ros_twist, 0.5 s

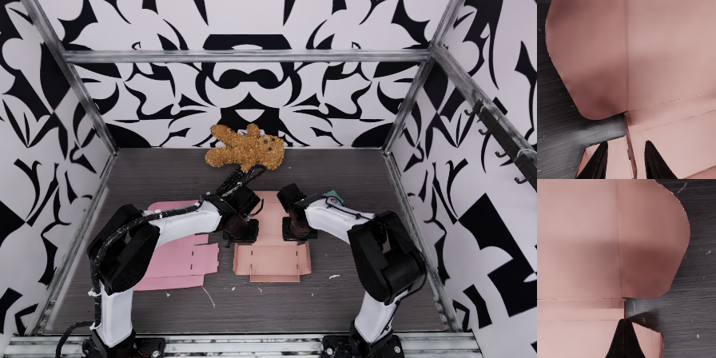R 321 -159 47, 25 -1 -97, -2 -100 1, 1. L 316 -6 43, 19 -27 -94, -18 -96 23, 35. Camera -120 -52 878, 63 -2 -78, -1 -100 1

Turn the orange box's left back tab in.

right_twist: {linear: {x: 0.000, y: 0.000, z: 0.000}, angular: {x: 0.00, y: 0.00, z: 0.00}}
right_gripper: {position: 0.000}
left_twist: {linear: {x: -0.001, y: 0.000, z: 0.001}, angular: {x: -0.01, y: 0.00, z: 0.03}}
left_gripper: {position: 0.017}
